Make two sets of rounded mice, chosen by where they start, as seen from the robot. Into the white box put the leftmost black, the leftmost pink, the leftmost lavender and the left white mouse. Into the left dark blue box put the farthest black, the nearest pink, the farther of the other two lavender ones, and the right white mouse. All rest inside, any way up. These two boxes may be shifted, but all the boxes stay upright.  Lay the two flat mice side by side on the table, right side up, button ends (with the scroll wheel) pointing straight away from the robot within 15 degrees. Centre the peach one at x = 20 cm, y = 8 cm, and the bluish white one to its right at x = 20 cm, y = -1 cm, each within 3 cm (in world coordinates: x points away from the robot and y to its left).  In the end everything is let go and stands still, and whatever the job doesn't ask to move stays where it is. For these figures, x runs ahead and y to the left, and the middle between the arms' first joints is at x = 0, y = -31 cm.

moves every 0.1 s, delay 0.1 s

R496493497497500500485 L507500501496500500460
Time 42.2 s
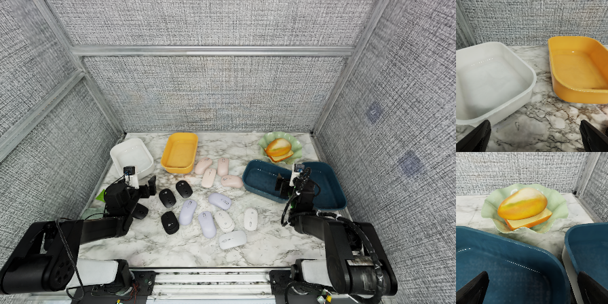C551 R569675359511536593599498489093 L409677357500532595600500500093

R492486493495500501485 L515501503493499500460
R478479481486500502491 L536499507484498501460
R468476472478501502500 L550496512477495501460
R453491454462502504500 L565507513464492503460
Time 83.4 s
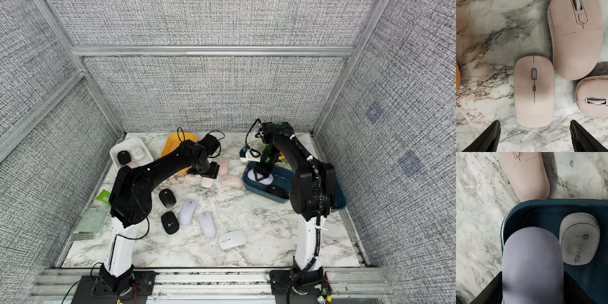C551 R534675357481598491541517590058 L477686365507597525598499478072

hold
hold
hold
hold
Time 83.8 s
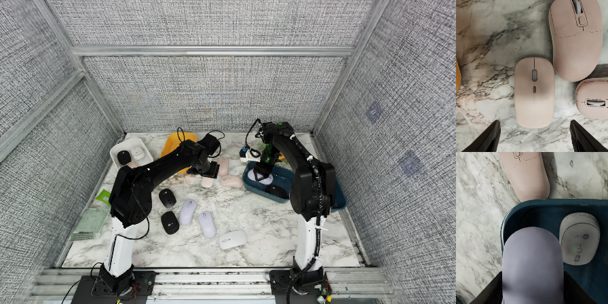C551 R534675357481598491541517590058 L477686365506597525598499479072

hold
hold
R499505501 L501506503
R499508500 L502512508
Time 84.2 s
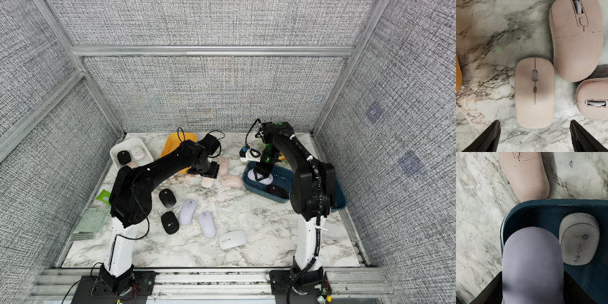C551 R534675358480598491541516590058 L477686365506596526598499479072

R497518500 L502525511
R496529498499502500490 L502534512
R495539497 L502529511
R494545499 L501523508
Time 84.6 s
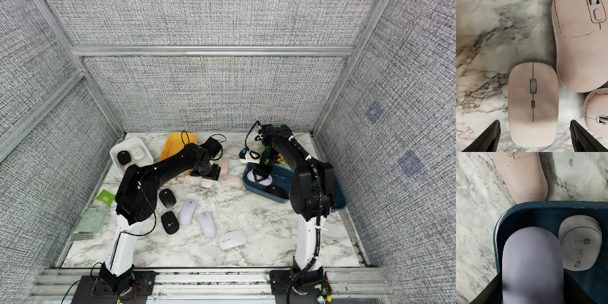C551 R534680358481598491541516590058 L478694367505597524598500479072

R494542502 L500512506
R496539504 L499504506
R497532503 L499501504
R497527501 L498500503
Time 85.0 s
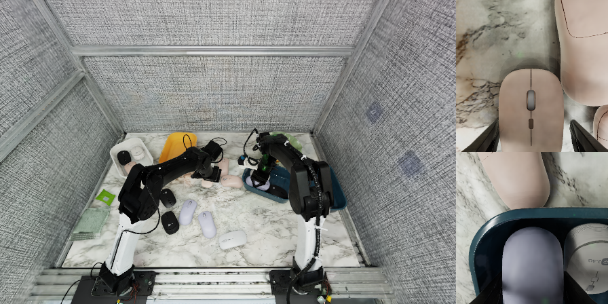C551 R533689358480598493542514590058 L479698368506597525598500479072

R498522498497502500490 L498501502
R498519496496502499490 L497501501
R499518494495502499514 L497501501500501500462
R499518493495501499507 L498501501499501500462
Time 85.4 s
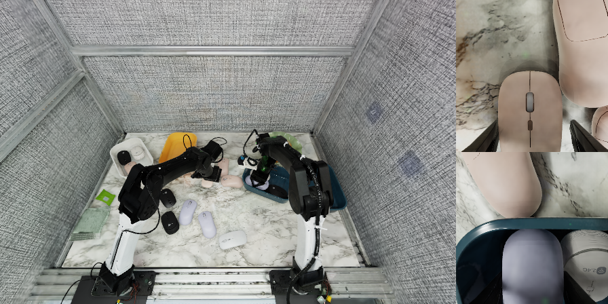C551 R532691360480598496542512590058 L479698368506596526598499479064

R500518492494501499505 L498500501499500500480
R500518492494501499500 L498500500499500500481
R500516492495501499500 L498500501500500500481
R500515492495500499500
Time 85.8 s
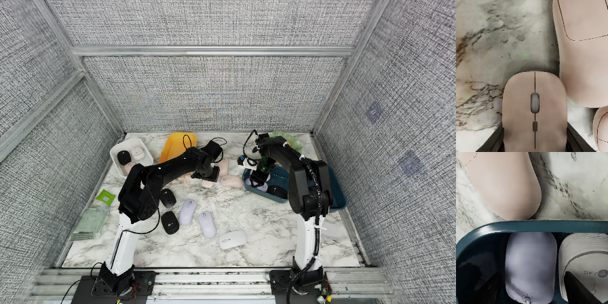C551 R532691360480598496543512589064 L479698368506596526598499478055

R500515492495500499500
R501512494496500499500 L500499499
R501509496497500499500 L501498499
R502488502 L494484493
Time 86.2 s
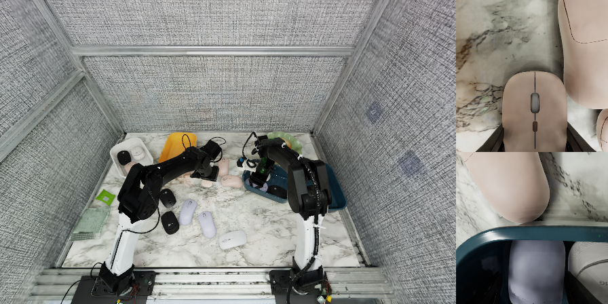C551 R532695358480598492543516589064 L478698369506596526598499478055

R501464507 L487471488500499500490
R495441510503497499500 L467453475499498500490
R489427512504494499500 L451435465500497500490
R471435508507485497500 L436434458503495498490
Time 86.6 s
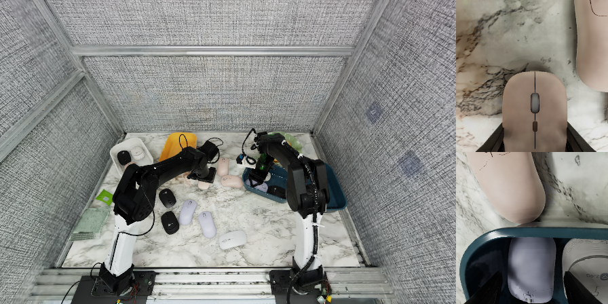C551 R530687361479598493543515589064 L472695364503597522598501480055

R457452501508477495500 L430443454505495497490
R448487494508473493511 L426467449504495498490
R447510496508472492511 L428483450503494498490
R465525501507480494507 L430491453503494498490
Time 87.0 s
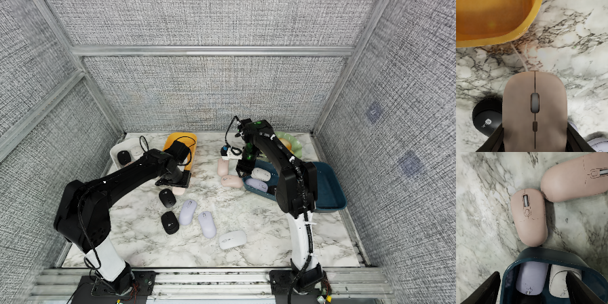C551 R513675362481598497522507597071 L447681348501597523599501488055

R479530510508487496500 L432491456505495497490
R495520515508494498500 L432496457506496497490
R503511516508497499500 L432503457506497498490
R503500514508498499500 L433510457506500499490
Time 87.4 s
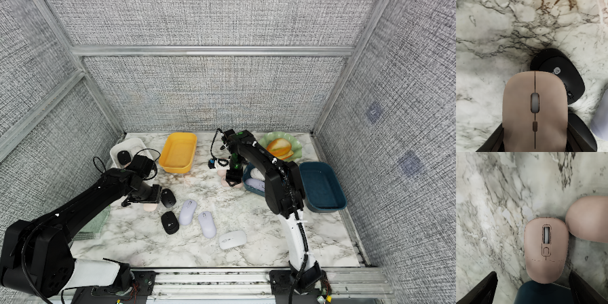C551 R504686360485599496509506599075 L420682331499598522600501500055

R504495512507499499500 L435513458505502499490
R504491510506499499500 L446506467506505500490
R504490509505499499500 L456499475506508500490
R504490507505499499500 L475494488506511500490
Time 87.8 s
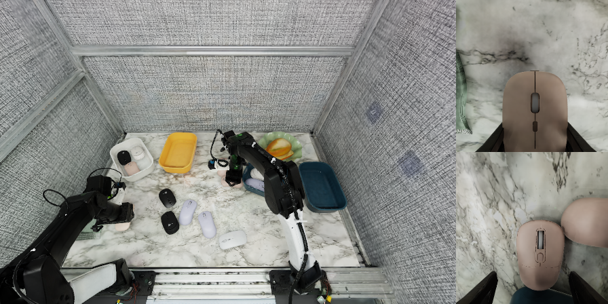C551 R504688361485599498508503600075 L397687315497598521599501510055

R504490507505499499500 L489494495505511500490
R504490507504499500500 L501495499504510499490
R503490505503499500500 L506495501504507499490
R502491504 L506495501504504499490
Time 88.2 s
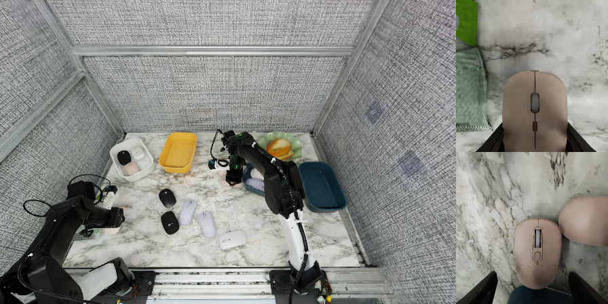C551 R505688362487599499507502600075 L391687312498597523600501503055

R501491504 L505495501504502499490
R500491503 L505496501504502499490
R499491502 L505496502503501499490
R499493500 L504497502503501499490
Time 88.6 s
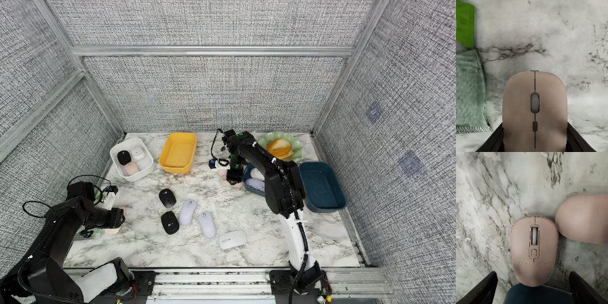C551 R505688363487599501507500600075 L391686312499597525600501501055

R500494499 L502498502
R500496499 L502499501
hold
hold
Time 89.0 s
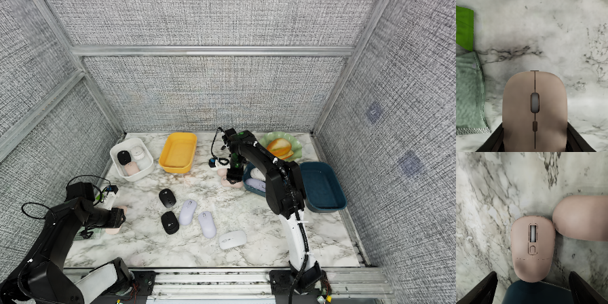C551 R505686363486599502507499600075 L392686312500596527600500500055

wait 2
R498507500 L499503500
R497512501 L499507499
R495526501 L499517499
R494539500 L498524501500500500490
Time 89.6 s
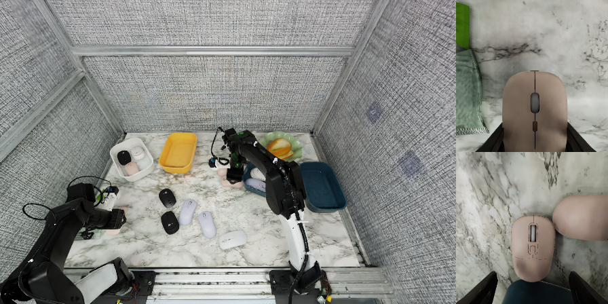C551 R505686363486599502507499600075 L392687311500597526600500500055

R495543498 L497527503
R495540499 L496527506
R496531501 L495519507503500502490
R496527500 L494512508503500502490
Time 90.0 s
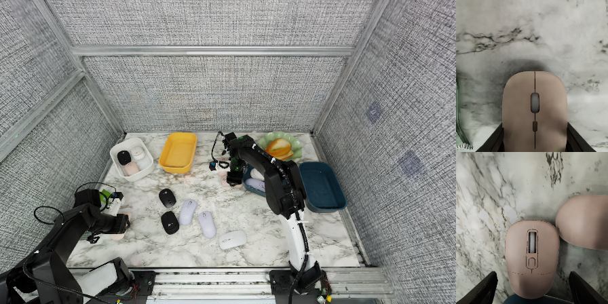C551 R505692364486599503507498600075 L393696310502597523600498500055

R498525497497501499500 L494505509503500502490
R498525495496501499500 L494502507
R499525493495501498500 L496501505
R499524493495501498500 L497501503
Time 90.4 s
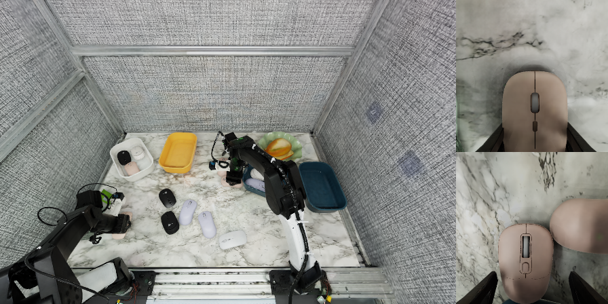C551 R504693365485599505507496600075 L393698311501597525600499500055

R500522494496501498461 L497502502500499501514
R499515495497501499461 L497502502500499501514
R498505498499500500478 L498501501500499501512
R498504498499500500479
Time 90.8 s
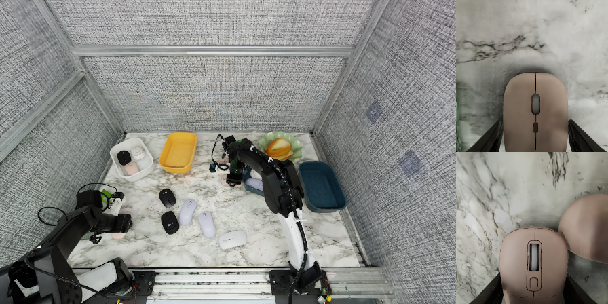C551 R505697364486599502508499600058 L392698312500597526600500500068

R498504498499500500479
R498504498
R498503498 L499499499
R498502498 L499497499
R495489498 L500483498
R492475497 L501468496
R486452498 L513459499500501500500
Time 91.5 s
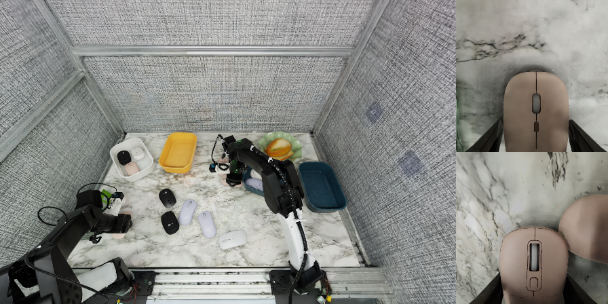C551 R504697364486599502508499600058 L392697311500597525600500500068

R483431499 L525458501501503500500
R490423498501501500490 L551475501498505499500
R501427492499502498490 L568488501496505498500
R528451485496506496490 L580495504496505498506
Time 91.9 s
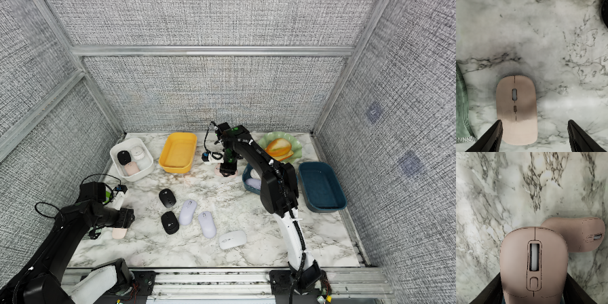C551 R497677367482598508508494600058 L402687314501596528600501491068

R550470483496508494490 L582495508498503499506
R577486482498513493490 L583494514500500499500
R594480493506516495490 L583492519502498499500
R599471503516518497490 L576491523504495499500
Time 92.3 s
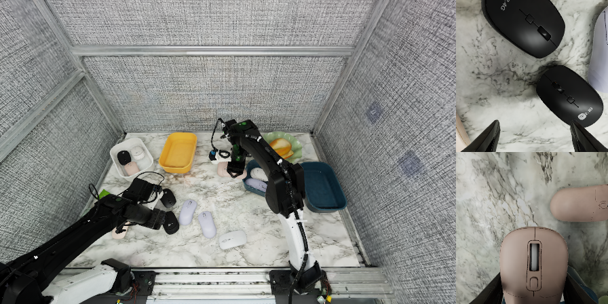C551 R511674361489599499516503599058 L432688314507598521597499474073

R596469512521517499490 L570490524505495499500
R589483513520513499490 L551491520505493499500
R584497512518509498490 L536492515505494499500
R567507512514505498490 L517492510504494499500
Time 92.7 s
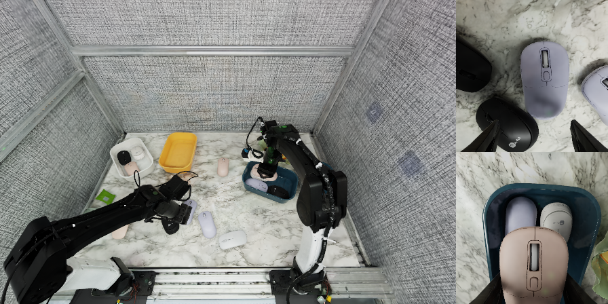C551 R543672359492599510538494592058 L454687318507597522596499473073

R552508512513501498490 L507493507504496500500
R529497514512498498490 L503493506503497500500
R513488512511496498490 L502494505503498500500
R504481511511496499490 L503494505
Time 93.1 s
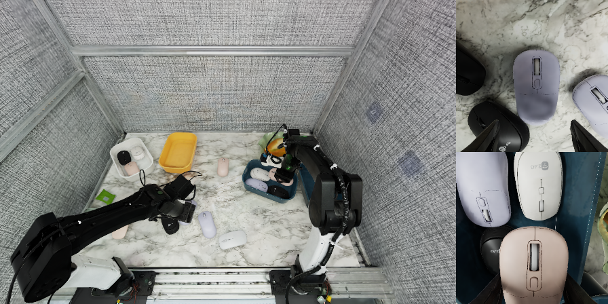C551 R559680360494599514544490589058 L456687319507597523597499477073

R502480508509496499490 L503494505
R502481505508497499490 L503494505
R502481504507498499490 L502495503
R502481504506498499490 L500498501
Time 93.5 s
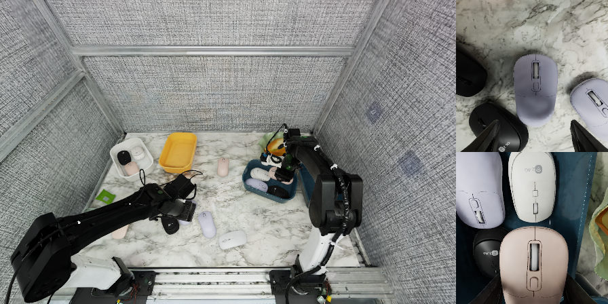C551 R559680361494598517542487590058 L457686320507597525597499477073

R501483503505498499490
R501489502503499499490
R501495502
R501497502
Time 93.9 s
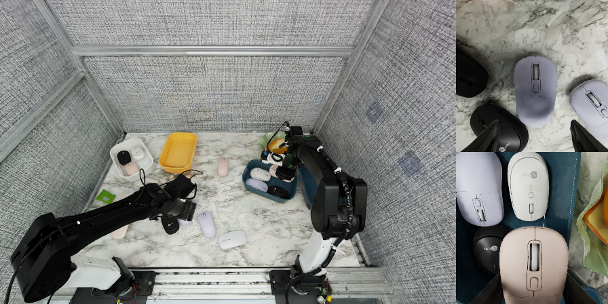C551 R560676362494598521541483590058 L457685321507596526597499478073

R501498502
R501498502
hold
hold
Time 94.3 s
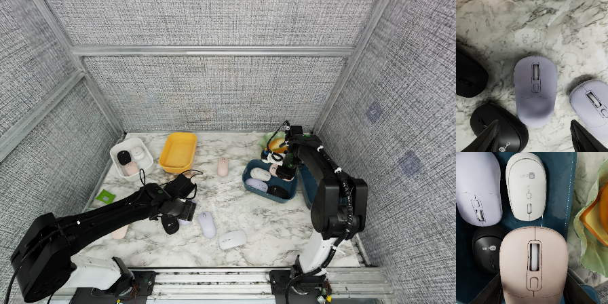C551 R560675362495597522540482590058 L457685321507596526597499478073

hold
hold
hold
hold
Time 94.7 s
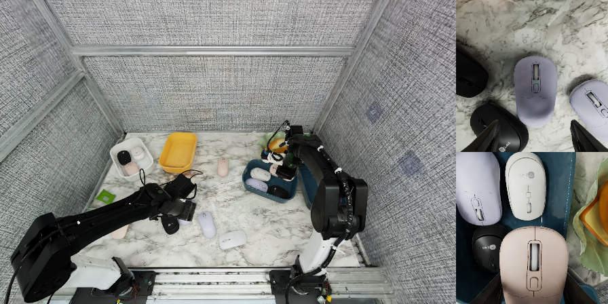C551 R560675362495597522540482590058 L457685321507596526597499478073

hold
R501505500 L501506503
R502509500 L502511507
R504519501500499501490 L503524510
R506529501 L504537511
R507543500500498501490 L502538508
R507550501 L500532505
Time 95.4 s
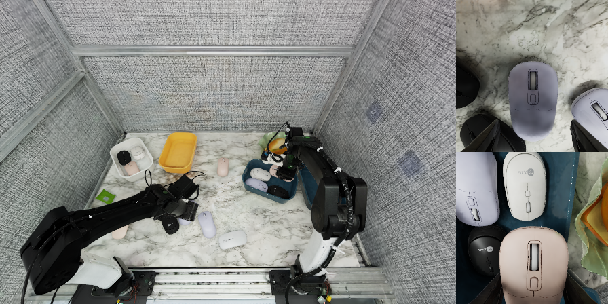C551 R561678362495597522540481590058 L458692322506597525597500477073

R504549503 L501518506
R501544504 L501510506
R499532505 L499507504
R499523504 L497508501
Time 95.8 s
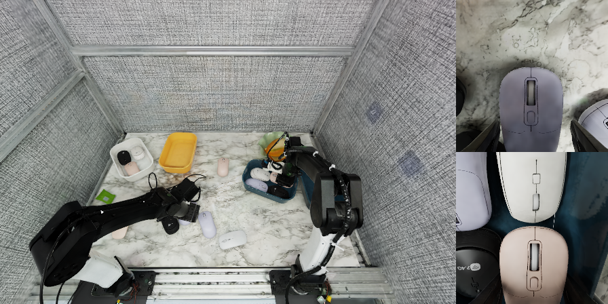C551 R563690362496598521539482590058 L459696323507596526597499477073

R498516502 L496508500
R498514499 L496509499
R498514497498499502514 L496508499498501501461
R498514495497499502507 L498505498499501501461
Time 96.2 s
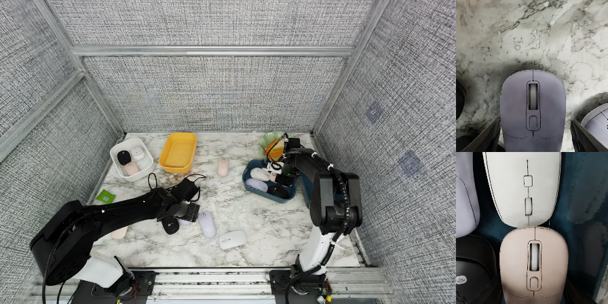C551 R563691364496597525539479590058 L458697324507596526597499477066

R498514495497499502505 L500502499499501500478
R499513495497499502500 L500502499499500500478
R499509495 L500502499499500500478
R499505496 L500502499
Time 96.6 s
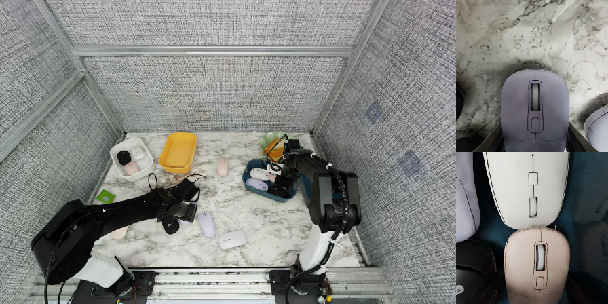C551 R563694364495597524539480590064 L458697324507596526597500476058

R499503496
R499500496 L500500499
R499498496 L500499500
R499483495 L502486503
R499468494 L504473506
